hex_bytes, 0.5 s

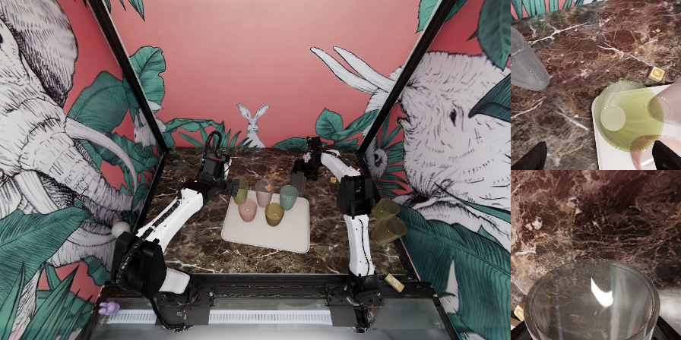R 233 832 645, -31 93 18, 92 35 -18, 79. L -112 696 502, 20 74 65, 96 -1 -29, 89. Camera 882, 1 77 63, 100 -1 0

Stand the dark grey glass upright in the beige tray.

83D77E59A7FF8217E732E8E662A8818CC80C738000
